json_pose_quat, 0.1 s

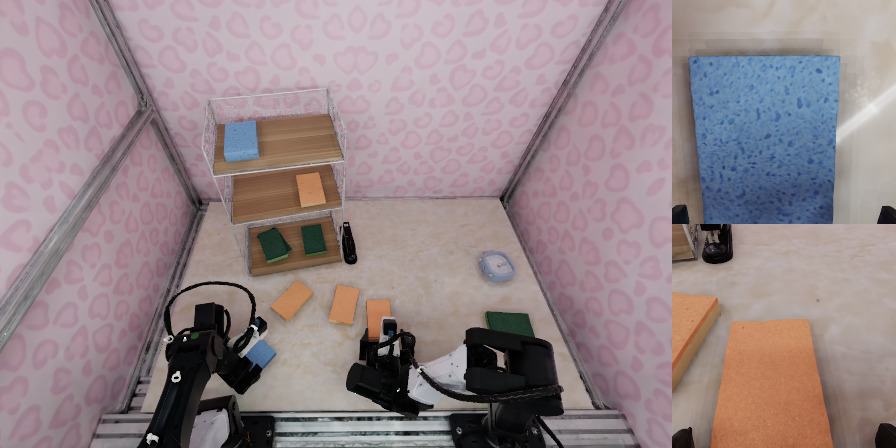R 220 -68 41, 92 -5 -39, -4 -100 1, 88. L 142 291 45, 17 -17 -97, -63 -77 3, 91. Camera -113 57 894, 64 0 -77, -1 -100 -1
{"right": {"position": [0.220, -0.068, 0.041], "rotation": [0.018, 0.833, -0.014, 0.553], "gripper": 0.088}, "left": {"position": [0.142, 0.291, 0.045], "rotation": [0.053, 0.935, -0.333, 0.109], "gripper": 0.091}}

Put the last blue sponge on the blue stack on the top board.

{"right": {"position": [0.224, -0.062, 0.019], "rotation": [0.003, 0.836, -0.004, 0.548]}, "left": {"position": [0.152, 0.294, 0.023], "rotation": [0.044, 0.933, -0.334, 0.124], "gripper": 0.093}}
